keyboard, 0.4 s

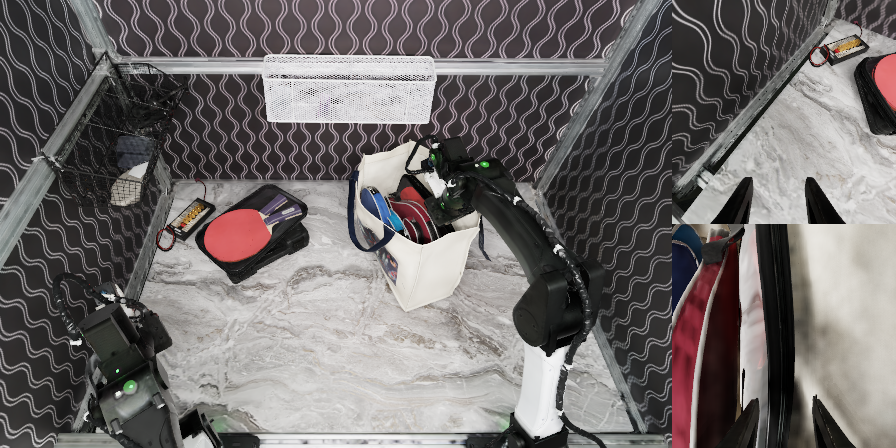R 262 699 590, 11 89 44, 90 -28 34, 39. L -367 693 305, -43 62 66, 84 0 55, 39. Camera 888, 1 78 62, 100 -1 0

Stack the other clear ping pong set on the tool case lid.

R> r1 z5
